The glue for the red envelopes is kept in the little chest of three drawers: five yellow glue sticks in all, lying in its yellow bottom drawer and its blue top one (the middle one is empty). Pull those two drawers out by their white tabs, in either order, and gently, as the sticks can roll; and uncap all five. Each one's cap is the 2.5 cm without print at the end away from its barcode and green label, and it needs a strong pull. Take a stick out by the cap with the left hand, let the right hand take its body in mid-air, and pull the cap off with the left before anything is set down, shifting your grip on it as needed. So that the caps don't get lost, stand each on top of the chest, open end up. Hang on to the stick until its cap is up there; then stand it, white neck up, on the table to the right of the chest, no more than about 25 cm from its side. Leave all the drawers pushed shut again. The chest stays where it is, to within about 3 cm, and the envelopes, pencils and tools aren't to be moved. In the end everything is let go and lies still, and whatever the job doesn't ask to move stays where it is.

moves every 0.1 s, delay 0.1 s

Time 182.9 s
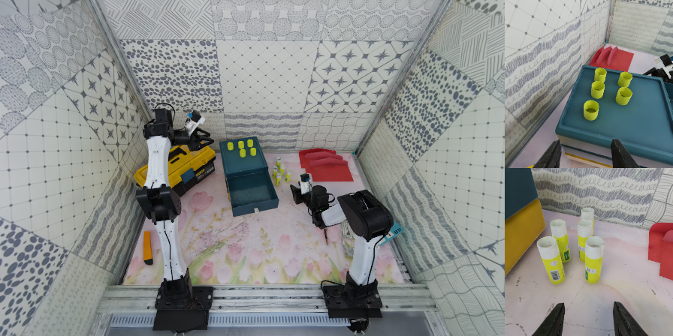C551 R551703391468530590594500534040 L451647410581538544547501412041

R512491460495507498500
R508495457494507498500
R505494456494507499500
R502494457495507499500
R501496457495507499500
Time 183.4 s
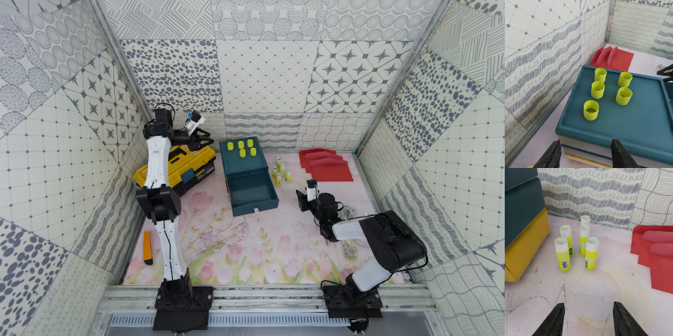C551 R553694375473532591596498529040 L451647410581538544547501412041

R500500457494507499500
R498503457494508499500
R497503457494508498500
R499507464494508498500
R499508466494508498500
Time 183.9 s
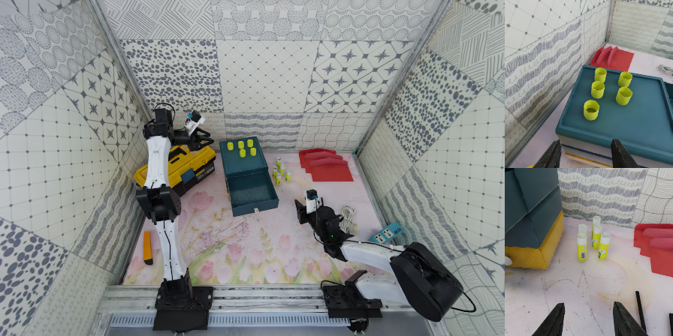C551 R547688358474532591596499528040 L451647410581538544547501412041

R497509467493509497500
R492509465494508497500
R491506467495509497500
R490503472496510498500
R487498476497510499500
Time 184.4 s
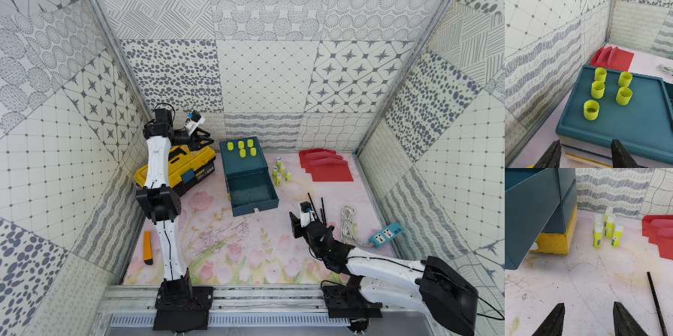C551 R540689343476537589596497527040 L451647410581538544547501412041

R482491481499510500500
R477492483500509500500
R482495487500509499500
R480495491500508499500
R476492495500507500500
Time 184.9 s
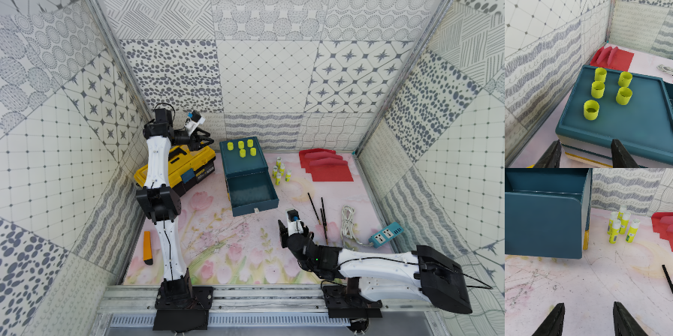C551 R528685335478538590597498525040 L451647410581538544547501412042

R469490495501506500500
R466489499501504500500
R466489503501504500500
R466489507501504500500
R466490512501503500500
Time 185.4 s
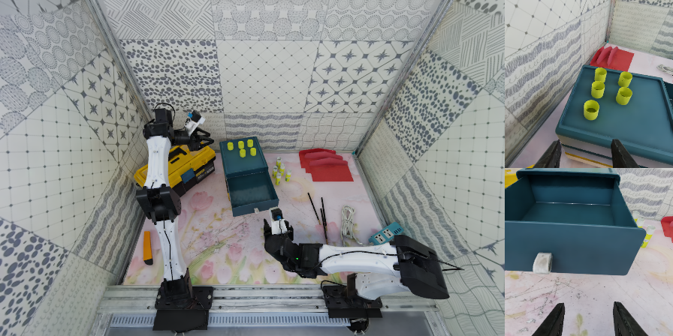C551 R511680335478538590597500524040 L451647410581538544547501412042

R468492517
R478497523
R486501526
R492504531
R489503534
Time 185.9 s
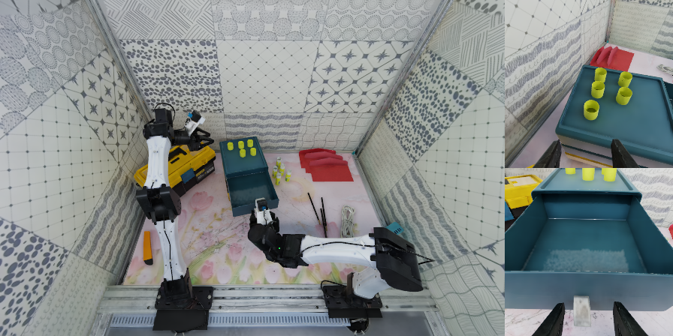C551 R503677343481537591598499521040 L451647410581538544547501412042

R485502538
R483501542
R485501533
R484502533
R484502536501497500500
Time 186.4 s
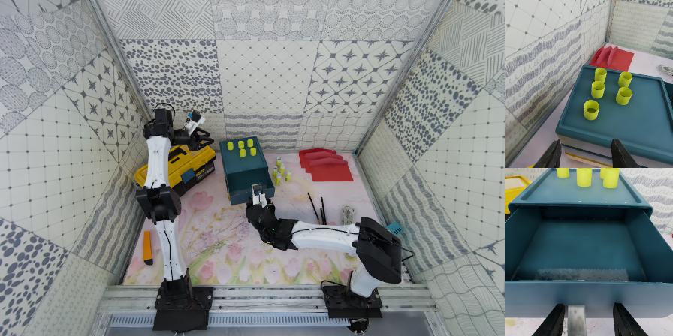C551 R500678358482538591598499520040 L451647410581538544547501412042

R485502531
R485502534
R484502536
R485502532
R486502531
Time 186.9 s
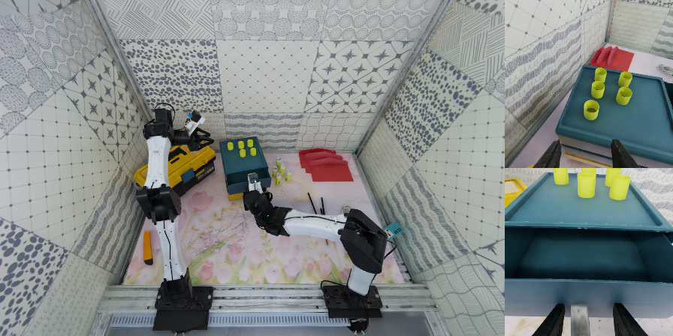C551 R496678372481538591598498521040 L451647410581538544547501412042

R487503528
R487503528
R489504525
R491505519
R491505515
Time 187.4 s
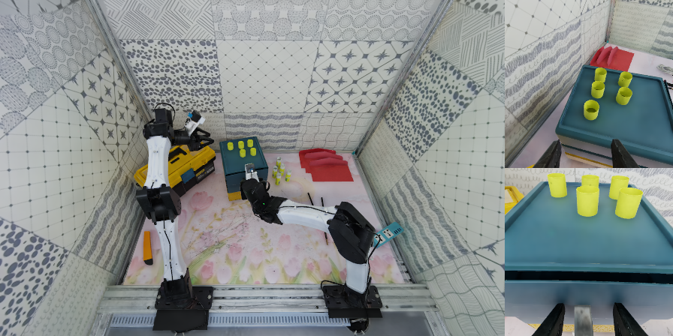C551 R493677381480537591598499522040 L451647410581538544547501412042

R493507510
R495508507
R496508505
R496508505
R499507492
R502507479
R506502468
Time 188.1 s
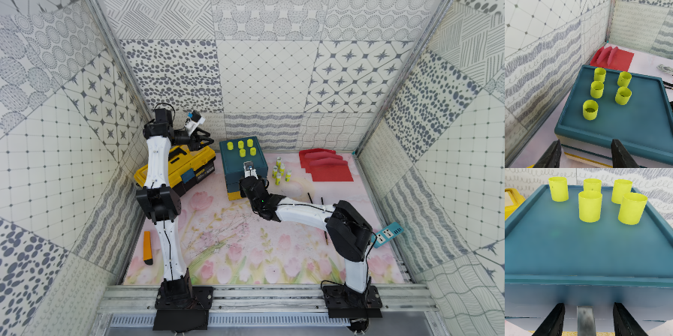C551 R493678382480537591598498522040 L451647410581538544547501412042

R509494463
R508479467502502503500
R512469466503503504500
R517470462501504503500
R516482470500504501500
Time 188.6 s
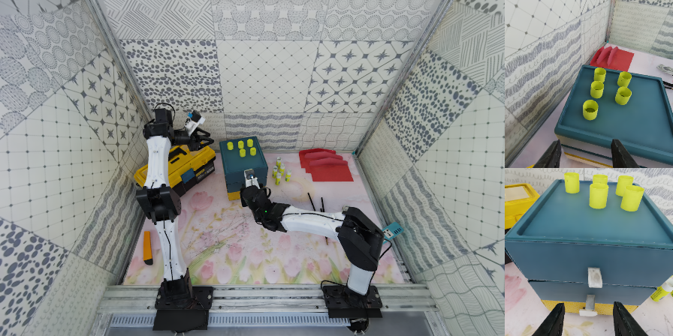C551 R494673368477537590597499525040 L451647410581538544547501412042

R512491482500504500500
R510502494499504499500
R509508496499504498500
R509507497499504498500
R508506497499503498500
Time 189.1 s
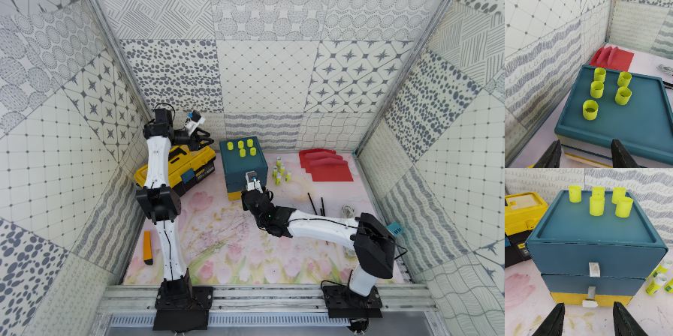C551 R495670364478537590597500524040 L451647410581538544547501412042

R507504498
R504501499
R502498499
R501497499
R500497499
